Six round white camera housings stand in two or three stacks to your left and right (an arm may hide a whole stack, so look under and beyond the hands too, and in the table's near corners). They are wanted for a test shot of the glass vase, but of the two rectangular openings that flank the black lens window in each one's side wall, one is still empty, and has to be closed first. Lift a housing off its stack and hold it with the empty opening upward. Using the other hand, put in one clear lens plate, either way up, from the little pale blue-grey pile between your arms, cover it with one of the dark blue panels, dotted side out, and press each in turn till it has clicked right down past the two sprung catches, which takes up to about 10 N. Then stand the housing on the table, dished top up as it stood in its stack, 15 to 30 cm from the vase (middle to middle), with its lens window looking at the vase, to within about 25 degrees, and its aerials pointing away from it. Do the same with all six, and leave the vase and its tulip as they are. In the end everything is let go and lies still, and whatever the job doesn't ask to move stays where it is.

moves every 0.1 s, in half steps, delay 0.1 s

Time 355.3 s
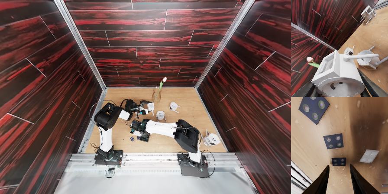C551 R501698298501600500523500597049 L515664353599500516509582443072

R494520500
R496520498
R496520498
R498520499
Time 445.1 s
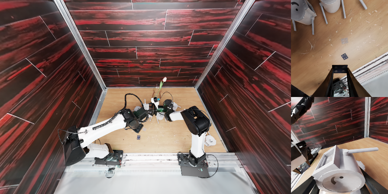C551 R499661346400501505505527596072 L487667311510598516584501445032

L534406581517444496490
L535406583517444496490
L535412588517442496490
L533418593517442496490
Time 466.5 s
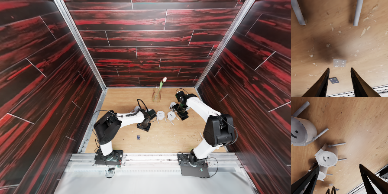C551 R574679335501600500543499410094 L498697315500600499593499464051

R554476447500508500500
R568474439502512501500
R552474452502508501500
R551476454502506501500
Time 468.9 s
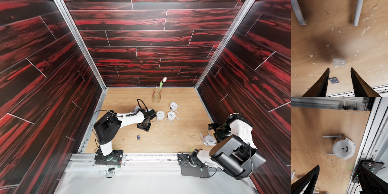C551 R626678293499600499503499400094 L498697315500600499593499464051

R521512491503498499500
R515514495
R510516497
R510516497503500499500
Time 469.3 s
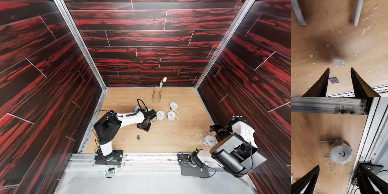C551 R628681291499600499503499400094 L498697315500600499593499464051

R510514497
R510512497
R508506501
R506502502
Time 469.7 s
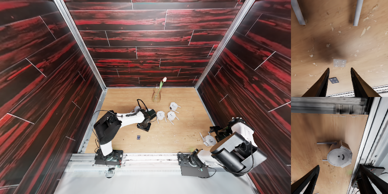C551 R629683290499600499501499400094 L498697315500600499593499464051

R506500502
hold
hold
hold
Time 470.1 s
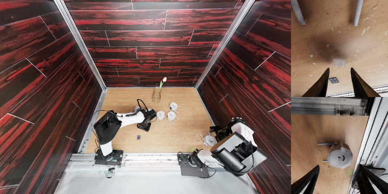C551 R629683291499600499502499400094 L498697315500600499593499464051

hold
hold
hold
hold
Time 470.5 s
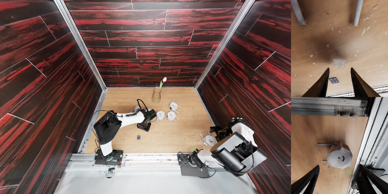C551 R630683290500600500503500400094 L498697315500600499593499464051

hold
R495512507501498498500
R491526511500496500500
R492534510
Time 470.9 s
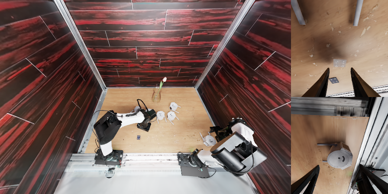C551 R629685290499600500503500400094 L498697315500600499593499464051

R498532510
R503532510
R503534510
R503524508
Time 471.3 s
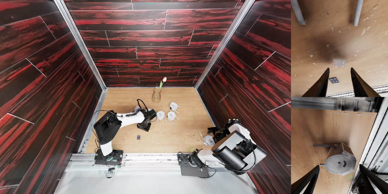C551 R628690291498600499504499400094 L498697315500600499593499464051

R501522507
R503518508
R500522504
R498516504
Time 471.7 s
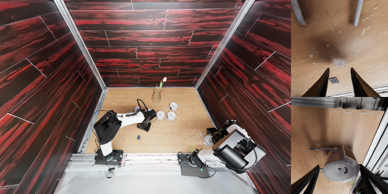C551 R629694291499600499504499400094 L498697315500600499593499464051

R498516506
R498514506
R497518503
R497518503
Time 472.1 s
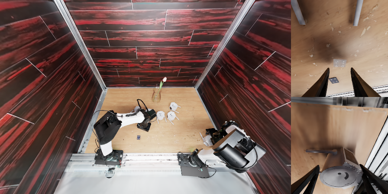C551 R628696290499600500504500400094 L498697315500600499593499464051

R498512504
R500506506
R500502506
R498502504
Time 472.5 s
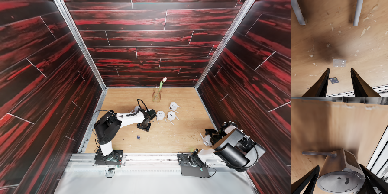C551 R628698291500600500504500400094 L498697315500600499593499464051

R498502504
R497502503
R497502503
hold
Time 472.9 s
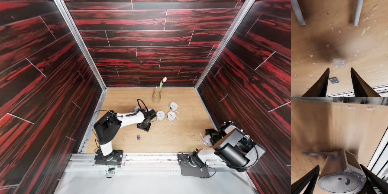C551 R628698291500600500505500400094 L498697315500600499593499464051

hold
hold
hold
R500500500500500500460
